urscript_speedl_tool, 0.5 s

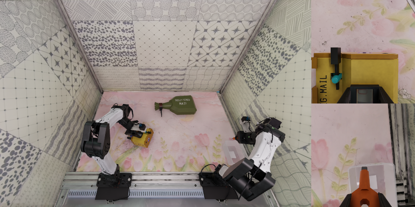R 503 710 315, 4 93 38, 100 0 -10, 33. L -104 785 375, 60 77 -22, -35 0 -94, 34. Camera 882, 0 77 63, 100 0 0

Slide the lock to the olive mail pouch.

speedl(in_tool([-0.017, 0.028, -0.005, 0.01, -0.12, -0.07]), a=5) # right
rq_move(255) # right
speedl(in_tool([0.000, 0.000, 0.000, 0.00, 0.00, 0.00]), a=5) # left
rq_move(255) # left
